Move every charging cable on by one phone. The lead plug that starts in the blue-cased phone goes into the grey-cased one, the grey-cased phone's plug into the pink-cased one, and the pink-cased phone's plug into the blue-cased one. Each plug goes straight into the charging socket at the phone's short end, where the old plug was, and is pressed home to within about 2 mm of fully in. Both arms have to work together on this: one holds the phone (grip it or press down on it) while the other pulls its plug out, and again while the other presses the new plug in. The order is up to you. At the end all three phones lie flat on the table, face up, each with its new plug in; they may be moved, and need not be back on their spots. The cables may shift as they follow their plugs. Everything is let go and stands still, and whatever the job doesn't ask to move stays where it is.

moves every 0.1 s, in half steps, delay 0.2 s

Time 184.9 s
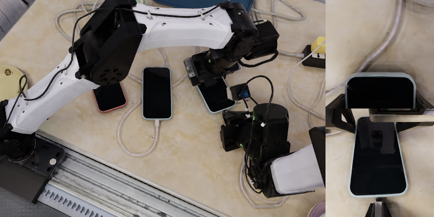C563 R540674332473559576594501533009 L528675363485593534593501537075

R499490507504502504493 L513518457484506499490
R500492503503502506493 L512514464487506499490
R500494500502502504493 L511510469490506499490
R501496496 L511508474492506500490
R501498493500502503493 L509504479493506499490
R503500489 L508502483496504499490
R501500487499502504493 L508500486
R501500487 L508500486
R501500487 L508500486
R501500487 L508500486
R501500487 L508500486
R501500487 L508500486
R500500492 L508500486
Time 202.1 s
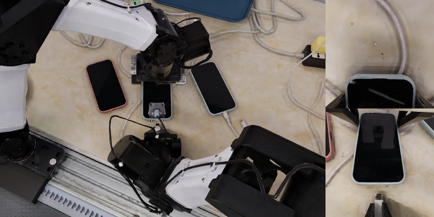C563 R498672321498558581600502502009 L497673359494594534600506503080

R489454503499484499492 L500440500
R461448509499472499492 L504422501
R435460513494464494492 L506410503
R424482516493462490492 L503408503
R411500521493460490492 L490418502501500496500
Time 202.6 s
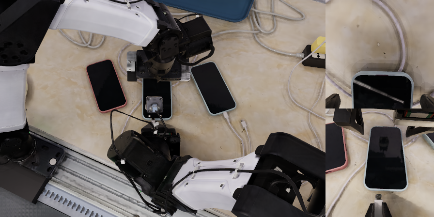C563 R495665321491556582600504508009 L497669359492594534600507504093

R409520521491458489492 L480428500500496497500
R409536521491458489492 L473436502500494497500
R428542520491462492492 L451444508500488497500
R447542521496466496492 L431448512500484494500
R464540521496472499492 L424456510500486494500
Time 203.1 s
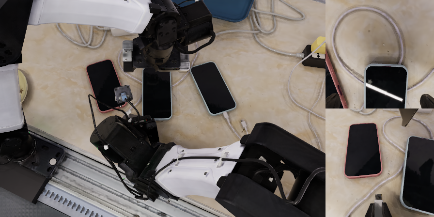C563 R480664325476559577596501529009 L495659359491594534600507507093

R472528515497480500492 L417468506498486496500
R475516509499486501492 L417478506498486496500
R478508506500490503492 L424484505498486496500
R482508505499492501492 L425486506500486494500
R485510505499492501492 L427488507500486492500
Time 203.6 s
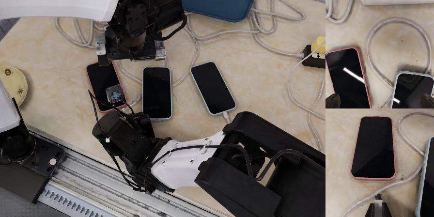C563 R476668327469560574592500539009 L477655361487594532598506520093

R485512505497492500492 L434490509500488492500
R487510505497494500492 L446500510500490492500
R492506506 L463508507500494492500
R496500504 L472516504500498492500
L479512505501498490500
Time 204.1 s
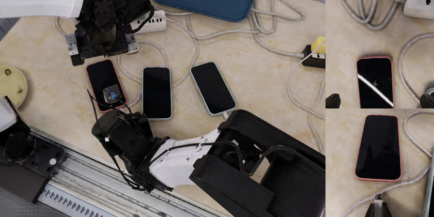C563 R475670327466561572591501542009 L462656363483594530594506533093

L489504506503500489500
L500502506501502487500
L507504504501502490500
L510508501501502490500
L510510501498502490500
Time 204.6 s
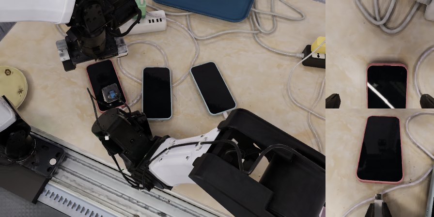C563 R474669327466561572591501542009 L458660363482594530593506537093

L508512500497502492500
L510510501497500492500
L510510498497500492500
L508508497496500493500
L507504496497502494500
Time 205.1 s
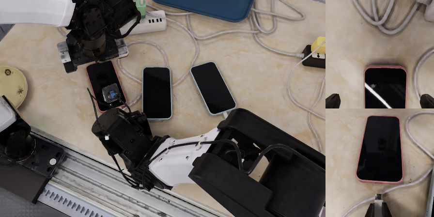C563 R474669327466561572591501542009 L458662364484594531593504537093

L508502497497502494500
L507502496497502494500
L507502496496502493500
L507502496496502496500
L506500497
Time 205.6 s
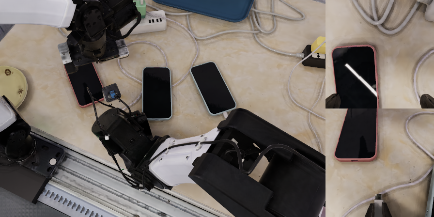C563 R474669328466561572591501542009 L458663363484594531593503538093

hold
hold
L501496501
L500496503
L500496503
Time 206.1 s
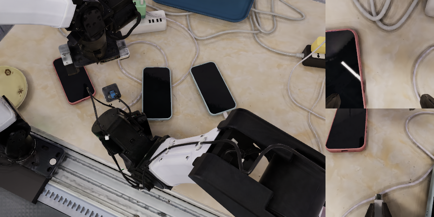C563 R474669328466561572591501542009 L459663363486595529593502537093

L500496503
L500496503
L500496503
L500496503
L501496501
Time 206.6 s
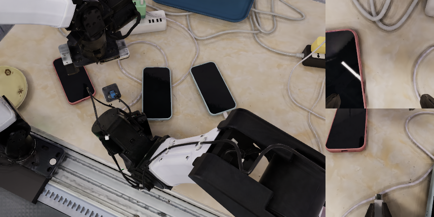C563 R474669328466561572591501542009 L459663363486595529593502537093

L501496501
R489490503 L485486505501498499500
R476478508501498499492 L468476508501496499500
R455478512501496499492 L441476513500492500500
R441488513500492497492 L422484512500492500500
R444504507497492494492 L422496506
R448516500496492493492 L426514499494498503500
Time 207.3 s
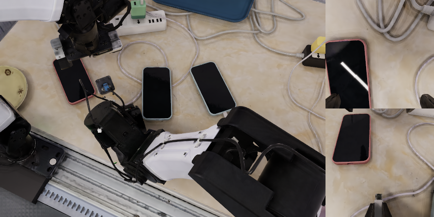C563 R468665332465558573591503542009 L452659367486594531591500542093

R453518494496490493492 L443520499
R456516494497490494492 L453524500496502502500
R462512494497492494492 L465520502
R466510492496492496492 L473514505501502499500
R473508488497492497492 L486510503
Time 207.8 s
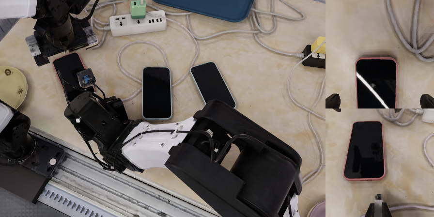C563 R460666335464559572590501543009 L438661368482595527589503546093

R481512488497492497492 L496516502
R484516488496492496492 L501520499
R481518491497492497492 L500526497
R479514493497492497492 L500526497501498496500
R479514493497492497492 L500528497
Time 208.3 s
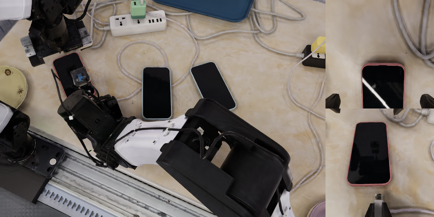C563 R457667336464559572590501544009 L436662368482595527589503545093

R479512493499492499492 L501528499
R484510490497492500492 L501524499
R488508489497492500492 L500520497
R488504489497492500492 L500516497
R488504486497492500492 L500516494
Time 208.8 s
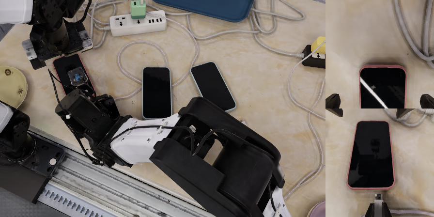C563 R456669337464560572590500545009 L436664369484594528589502546093

R488504486497492500492 L498516493
R488504486497492500492 L498516493
R490504490 L500512494
R494502492 L500508497
R496502493
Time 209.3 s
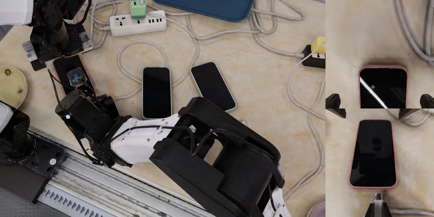C563 R455669337463560570589501546009 L436666368484595528589502546093

R497502494
R498502496
hold
hold
hold
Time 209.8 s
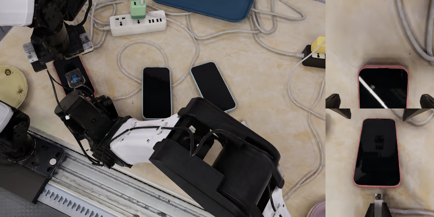C563 R455669336462561570588501548009 L436666368484595528589502546093

hold
R499506501 L503512503
R499510501 L507524504
R499510501 L507524504
R496510504 L507522504
R493508504 L507518507
R492506506 L506518506
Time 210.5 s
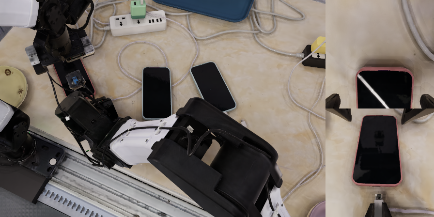C563 R455671336462561569588500548009 L436670368483595526588503546093

R492504506 L506518506
R490500507503500503492 L506516506
R489496509 L506512506
R489498509 L506506506
R489500509 L506502506
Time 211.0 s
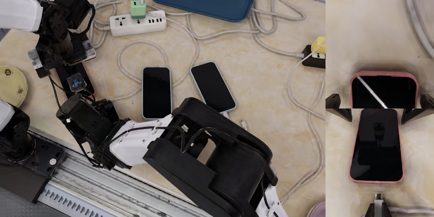C563 R455673336463562569588500548009 L436674368483595526588503547093

R489498509 L506500503
R492498506 L504500501
R494498506
R494498506
R494498506
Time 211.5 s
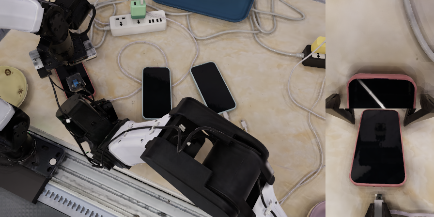C563 R454674336462561569588500548009 L437674369484595527588502547093

R494498506
R496498504
R497498503
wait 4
R500498503 L500500500500500500472
R499498504 L500500500500500500472
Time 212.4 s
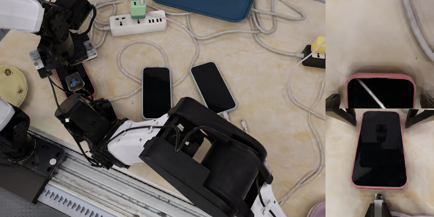C563 R453674337462561569588500548009 L437674368484595527588502547093

L500500500500500500485
L500500500500500500491
L500500500500500500491
L500500500500500500491
hold
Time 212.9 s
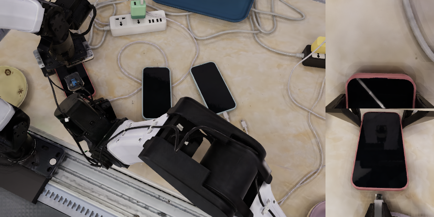C563 R453673337462561570588500548009 L437674368484595527588501547075

hold
R500500503
R499500504
R499500504
R496500504
R494498506
R494498506501498501492
R494498506
R494496506
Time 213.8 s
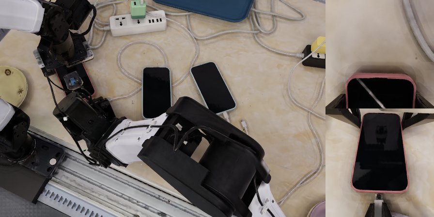C563 R453674338462561570588500548009 L437674368484595527588502547075

R493496504
R493496504
R493496504
R493496504
R494496503
R496496502
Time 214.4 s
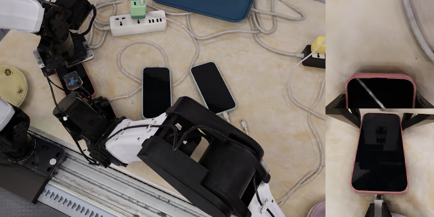C563 R452673338462560570588499548009 L437674369484595528588502547075

R496496502
R496496502
R496496502
R496496502
R496496502
R496496502
R497496500
R497496500
hold
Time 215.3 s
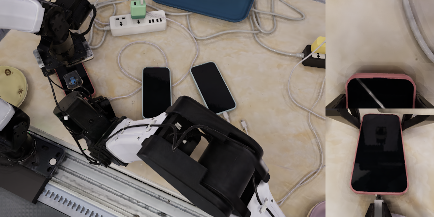C563 R452674339461560570588500548009 L437674369483595528588502547075

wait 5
R496494507 L501504490496500499490
R492490512501500501492 L501508482491502497490
R488488516503500503492 L501510479490502499490
R484484520503500506492 L501512476489502497490
R481484523504498507492 L502512474489502497490
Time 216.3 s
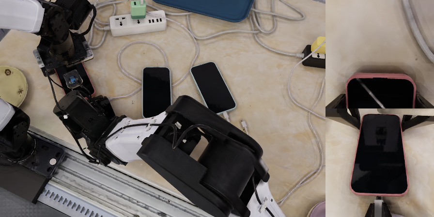C563 R452673339462560570588500548009 L437674369483595528589502546075

R481484523504498507492 L501512476489500497490
R485484519506498506492 L501512473487500496490
R485484519506498506492 L502512472487500496490
R486484517506498506492 L504512470487500496490
R488484516504500507492 L506512470486500495490
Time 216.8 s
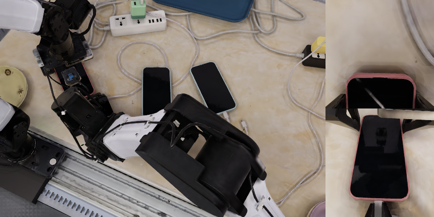C563 R451673340462561570588500548009 L436674369483594529589502546075

R490488510504498504492 L505510477490500496490
R493490507 L504508482491500497490
R496494504503498503492 L504504487494500497490
R497496500 L504502493497500497490
R500500497501498501492 L504500498
R501500496 L503500500500500497490
R501500496
R501500496
R503500497
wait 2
R501500496
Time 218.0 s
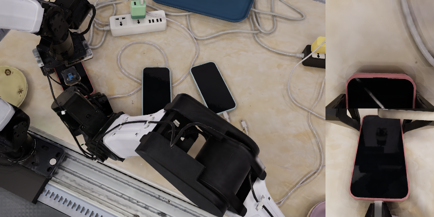C563 R451673340461560570588500548009 L436674369483594529589502546075

hold
hold
hold
hold
hold
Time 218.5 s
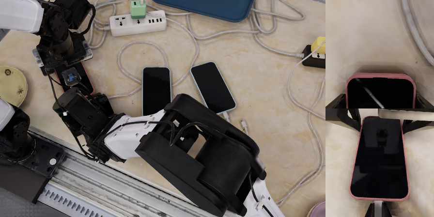C563 R451674340461559570587500549009 L436674369483594529589502547075

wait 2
R503500497497502500514 L503494500499500499520
R504500498497502500514 L503490500499500499520
R506480494499502499511 L500464503500500500514
R511460494 L490436507504498507500
R530446492498504496500 L488408513507498510500
R548444490498506496500 L486398514507498510500
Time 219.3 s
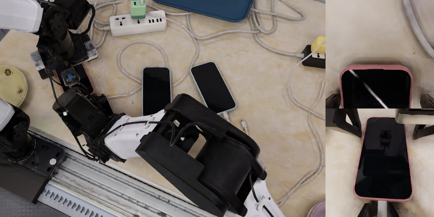C563 R450671340458559569586502550022 L438672368489596525589498546093

R575466485497508492500 L480430506503498514500
R593488484496510490500 L477462498499498516500
R604502489494510489500 L474486495498498517500
R606506493496510490500 L477488501502498516500
R599500495498510493500 L483486509505498513500
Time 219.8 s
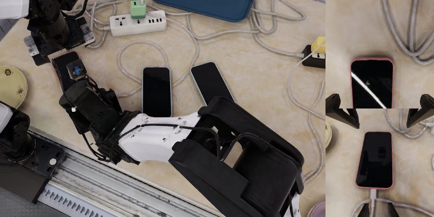C563 R461661336459559570587503549022 L439661368490596526589497546093

R593496492500508494500 L483486512507500513500
R593494492501508496500 L483486515507498513500
R593496492501506496500 L485488513507500510500
R592498493501506496500 L489490512506500508500
R592500493501506496500 L492496506503500506500
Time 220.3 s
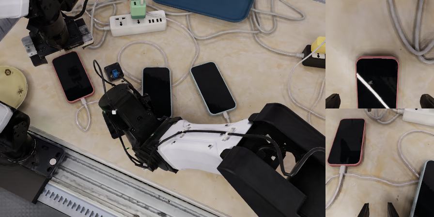C563 R478660334463560571589502545022 L438661368487596527589499547093

R590502492500506497500 L496498504
R590502489500506497500
R590504489501506496500
R589504488500506494500
R589506488500504494500
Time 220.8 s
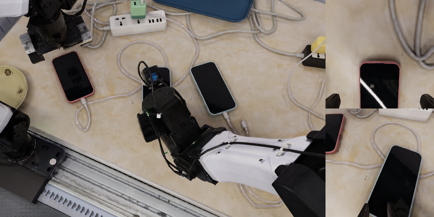C563 R498659331465560572591503541022 L437660369484594529588501547093

R590508486498504496500
R592510485497504494500
R589512485497504494500
R587512484497502494500
R589518479496502493500
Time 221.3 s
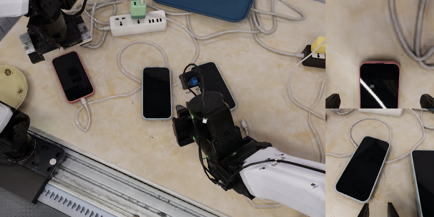C563 R516657329468558575593503537022 L437659369484594529588501547093

R587520478494500492500
R584524475493500493500
R584528472490500493500
R583532471487498493500
R574536471487496493500
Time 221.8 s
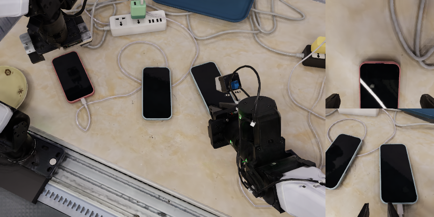C563 R533656328472556578595502532022 L437660369484594529588501547093

R563538472487496493500
R549542469487494496500
R539538474487494496500
R531532477489494497500
R518528481490494499500
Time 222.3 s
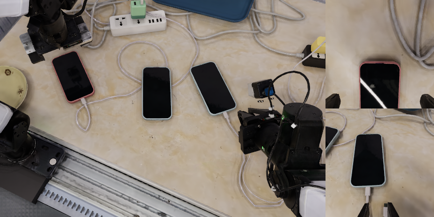C563 R548658325476557579596500529022 L437660369484595528588501547093

R508534483489496500500
R502540483487496499500
R501544487487498499500
R504542490490500499500
R505540491492502500500
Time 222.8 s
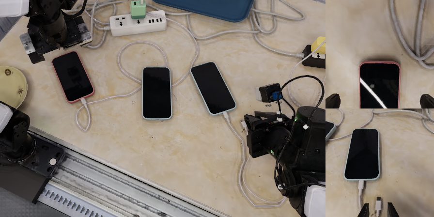C563 R551661324474558577595500532022 L437660369484595528588501547093

R506536494494502500500
R507528496494504500500
R507520496494504500500
R507514496494502500500
R507516493492502500500
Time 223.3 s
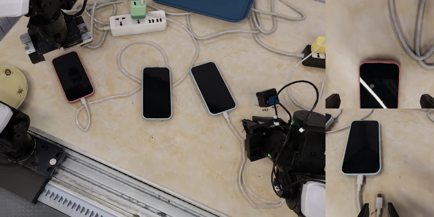C563 R551665324474558577595500532022 L437660369484595528588501547093

R505518491492502500500
R504520493492502500500
R503518491492502500500
R504516493493502499500
R503510494
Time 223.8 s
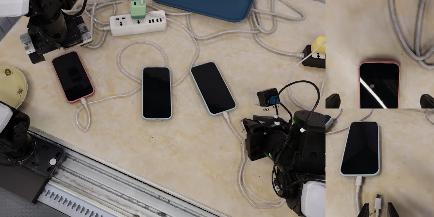C563 R552666324474559576595501532022 L437660369484595528588501547093

R503508494
R503508497
R503506497
R501504499
hold
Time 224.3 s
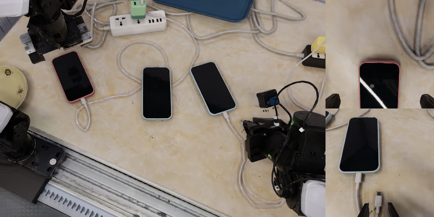C563 R552667323475560576595501531022 L437660369484595528588501547093

hold
hold
hold
R496508502500502500500
R496516504500504500500
R496522507501506501500
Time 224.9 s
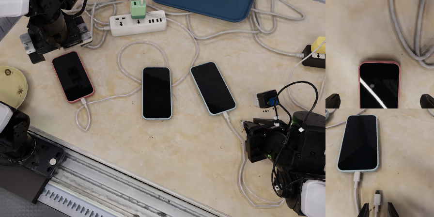C563 R553667323476561575595501530022 L437660369484595528588501547093

R493516513504508501500
R495506520509508503500
R496498524511508503500
R498494523511508503500
R498494520511506503500
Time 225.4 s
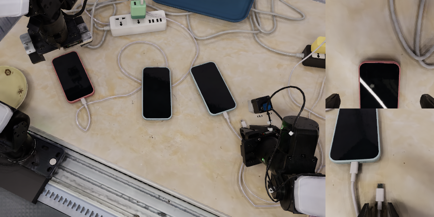C563 R552674322478565573596501527022 L437660369484595528588501547093

R498500514509506503500
R497504511506506503500
R497502506504504501500
hold
R499504499
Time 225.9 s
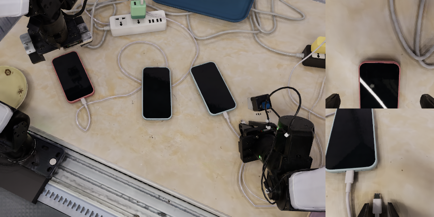C563 R552674325480561577597500526022 L437660369484595528588501547093

R497504497
R497504497
R497504497
R497504497
R497504497
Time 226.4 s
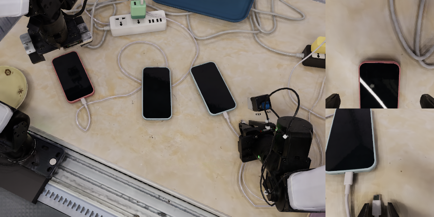C563 R552674325481560578597500524022 L437660369484595528588501547093

R497504497
R498504496
R500504497
R500504497
R500504497
R500504497497500500479
R500504497497500500479
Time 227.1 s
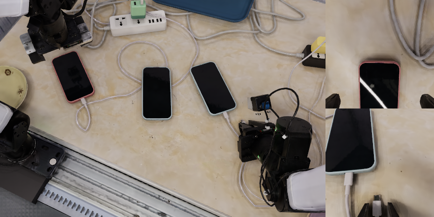C563 R551674325481560578597500524022 L437660369484595528588501547093

R501504499497500500493
R501504499497500500493
R501504499497500500493
R501496499
R501486499
R501476499
R501464501
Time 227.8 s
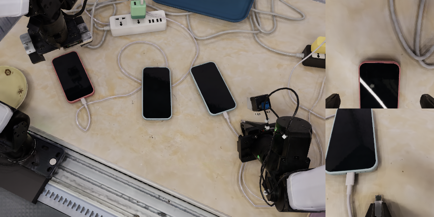C563 R551674325480561577597501524009 L437660369484595528588501547093

R502464510
R502466518508500500493
R503472523511500500493
R503470525514500500493
R501466528517500500493
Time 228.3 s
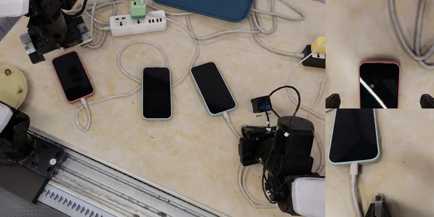C563 R551674322480566573597503524009 L437660369484595528588501547093

R499464530517500500493
R501466528517500500493
R501468525514500500493
R502476518511500500493
R499484510506500500493
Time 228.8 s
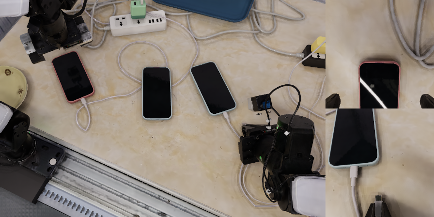C563 R551672324480563575597502524009 L437660369484595528588501547093

R499494504
hold
hold
hold
R501504499
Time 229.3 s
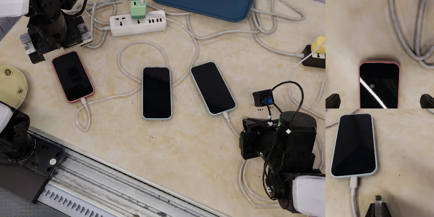C563 R551669325481561577597501524009 L437660369484595528588501547093

R500504497
R500504497
R500504497
R500504497
R500504497
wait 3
R493476499501502501493 L511482497500504500500
R483452498503504503493 L524464495501508501500
R457442495506508503493 L546458489501512501500
